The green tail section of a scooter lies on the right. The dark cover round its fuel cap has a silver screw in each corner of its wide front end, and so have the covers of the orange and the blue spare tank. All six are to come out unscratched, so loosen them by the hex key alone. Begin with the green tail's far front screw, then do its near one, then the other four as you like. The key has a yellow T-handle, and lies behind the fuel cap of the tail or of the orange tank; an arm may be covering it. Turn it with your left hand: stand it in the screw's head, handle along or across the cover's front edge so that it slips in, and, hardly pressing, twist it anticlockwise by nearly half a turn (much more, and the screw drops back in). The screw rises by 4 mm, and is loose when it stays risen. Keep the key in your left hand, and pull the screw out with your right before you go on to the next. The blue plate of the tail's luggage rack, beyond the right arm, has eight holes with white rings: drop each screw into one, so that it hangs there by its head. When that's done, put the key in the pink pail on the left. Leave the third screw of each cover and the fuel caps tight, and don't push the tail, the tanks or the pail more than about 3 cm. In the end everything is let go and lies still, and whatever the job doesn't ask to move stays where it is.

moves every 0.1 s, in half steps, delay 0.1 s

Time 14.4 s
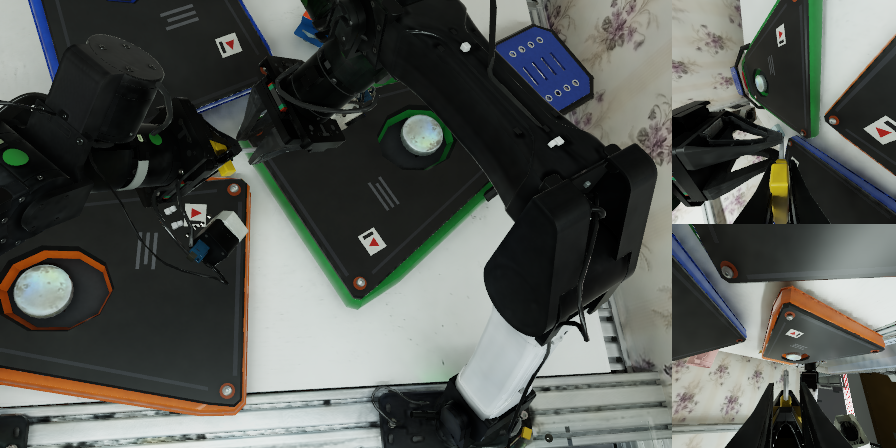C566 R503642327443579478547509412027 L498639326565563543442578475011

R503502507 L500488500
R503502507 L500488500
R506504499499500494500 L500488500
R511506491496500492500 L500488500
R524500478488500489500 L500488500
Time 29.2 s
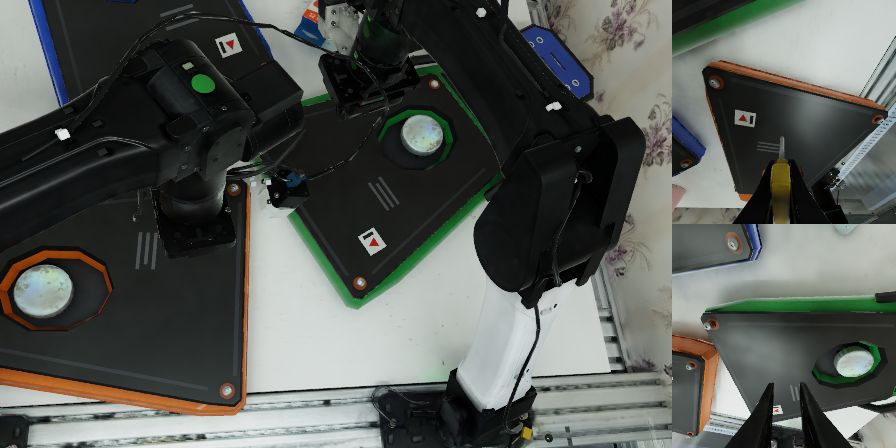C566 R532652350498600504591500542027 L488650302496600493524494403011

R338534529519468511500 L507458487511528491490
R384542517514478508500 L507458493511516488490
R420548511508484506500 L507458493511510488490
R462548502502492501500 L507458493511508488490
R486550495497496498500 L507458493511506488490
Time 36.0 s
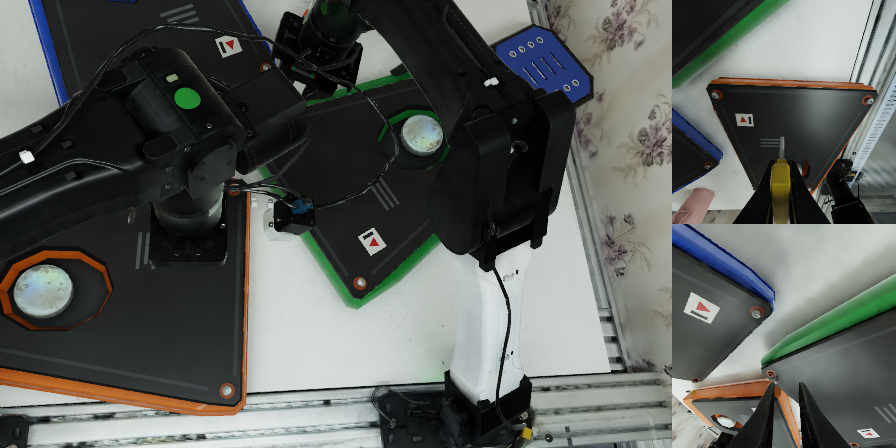C566 R516657356478597499593521470026 L489645300499600498508498400011

R442512471445650525500
R461518472452628515500
R473522476460608508500
R487522473470572501500
R493518473478546499500
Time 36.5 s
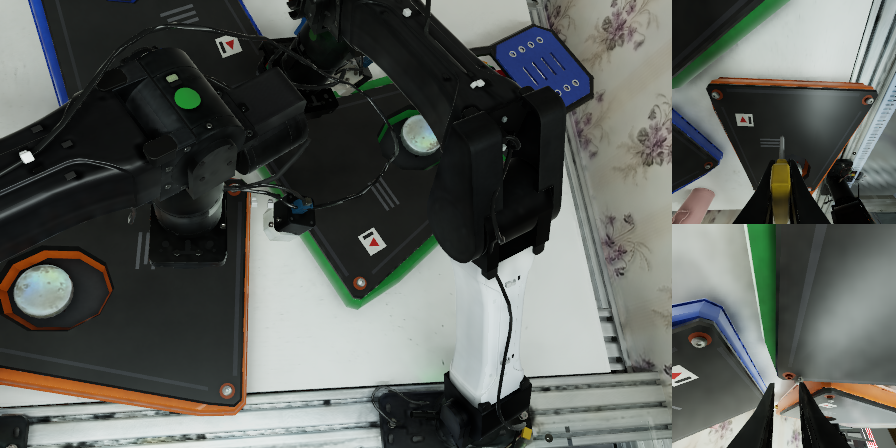C566 R509664351467594493540508409026 L489645300499600498508498400011

R494508478488524499500
R493500483493512500500
R492492487
R492492487
R492492487
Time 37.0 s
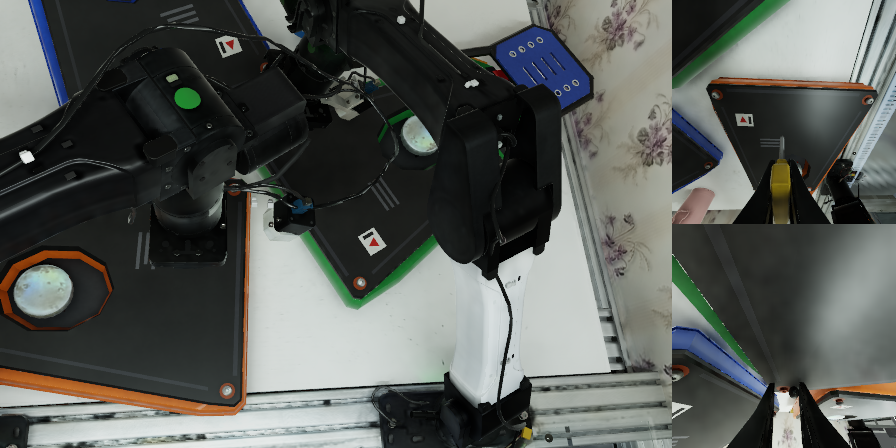C566 R509667349467594492526500403026 L489645300499600498508498400011

R492494487
R493494485
R493496485
R495496484
R495498484
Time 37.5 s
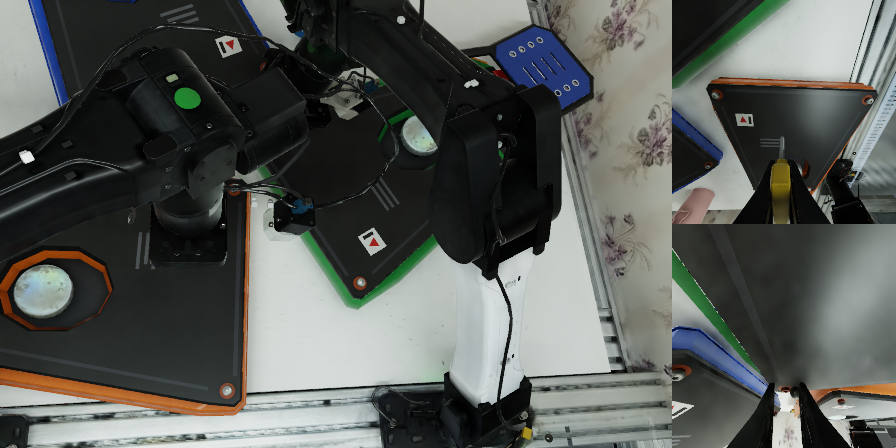C566 R509667350467594492525501403026 L489645300499600498508498400011

R495496484
R495494484
R495494484
R495494484
R495494486
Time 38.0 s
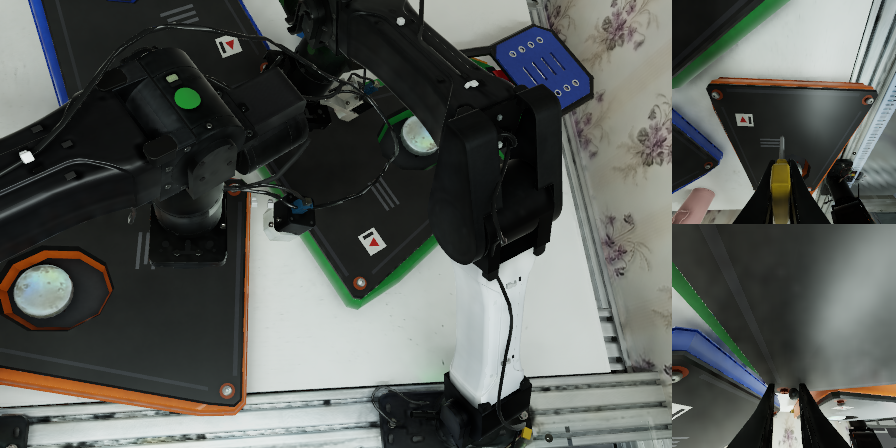C566 R509667349467594492526500403026 L489645300499600498508498400011

R497494490
R501496496
R501496498
hold
hold
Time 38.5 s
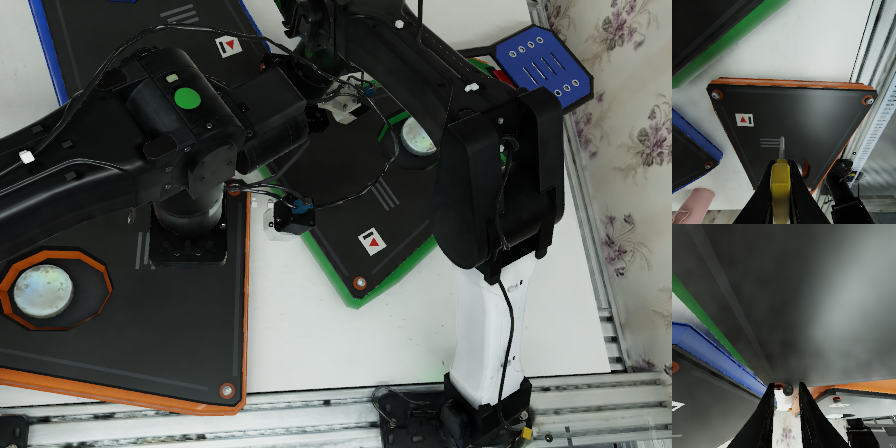C566 R508667347467594491526500403026 L489645300499600498508498400011

hold
R501500498
R501502498
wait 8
R499500502500500500482
R499500502500500500482
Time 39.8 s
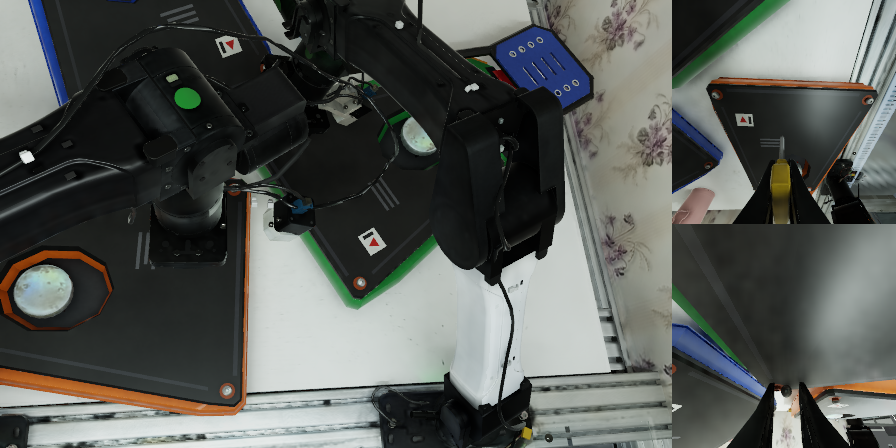C566 R508667347467594491526500403017 L489645300499600498508498400011

R499500502500500500491
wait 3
R501500498
R504502495498500499500
R508498489494500498500
R511496481491500496500
R516482475487500493500
R519470474487500491500
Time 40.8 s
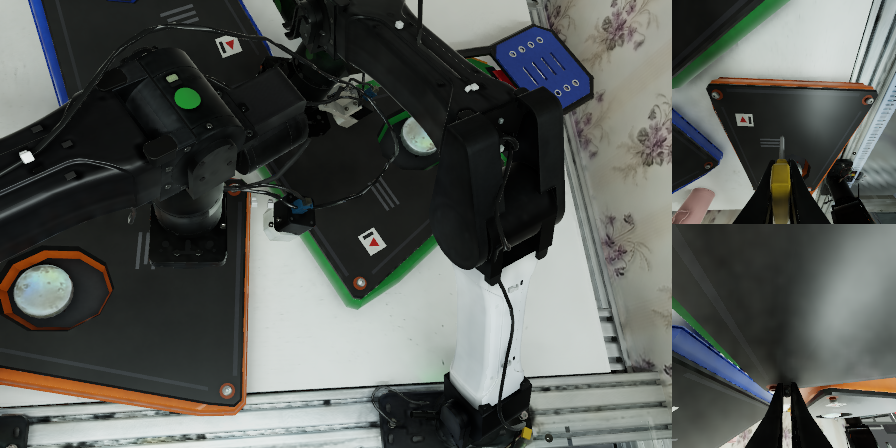C566 R509667345468594488526497404010 L489645300499600498508498400011

R520450497499498492500
R519440518510496493500
R529434563532484496500
R542430599551472497500
R570432635570454496500
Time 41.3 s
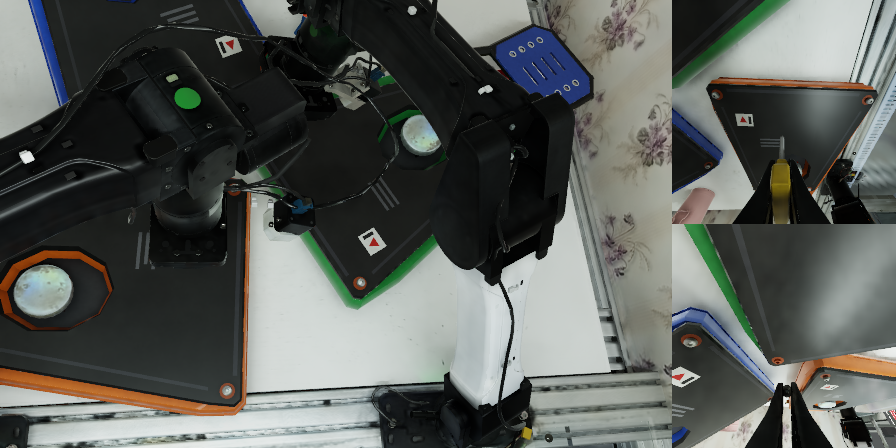C566 R510655351468595496531506405010 L489645300499600498508498400011

R596438661582442493500
R621448657586434483500
R632448649589428476500
R637450631591424467500 L503500502
R641456619590424461500 L506500505502500497490
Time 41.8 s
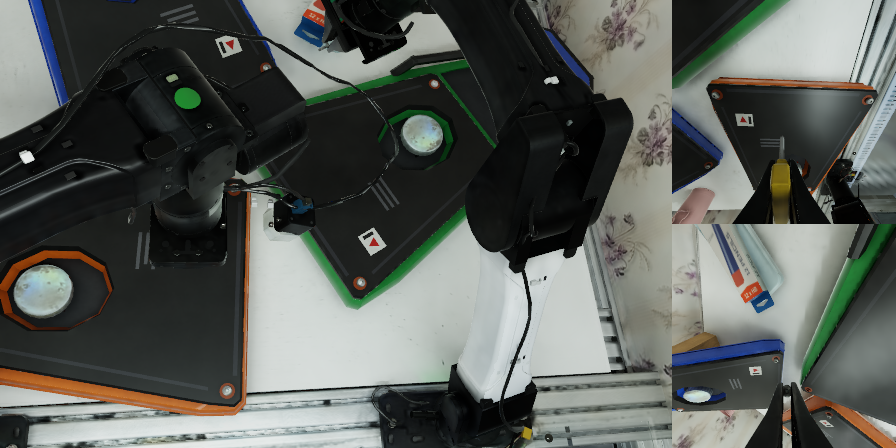C566 R533647376469591528560541431010 L489645300499600498508498400011

R646464608589428456500 L527500507505510494490
R650466606591432452500 L545502510505518489490
R652466597595434447500 L586502510511542485490
R653460593599438445500 L613506510512564484490
R654458584599442441500 L641512503513588485490
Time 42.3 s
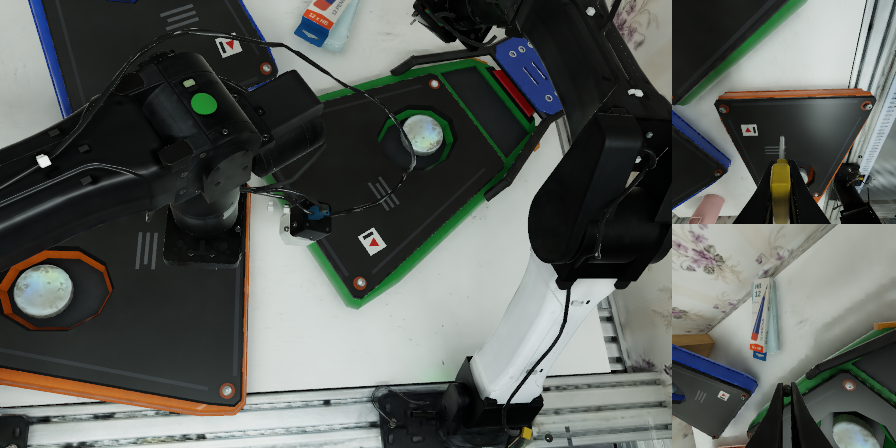C566 R565647389475579555587543478010 L498645301503600502493502400011

R656454578602446438500 L647516498514604488490
R660460566597456434500 L639520489512610494490
R662464555594466432500 L625524484510610500490
R637486535571476443500 L616526490513596499490
R612514519548484454500 L608526497514580495490
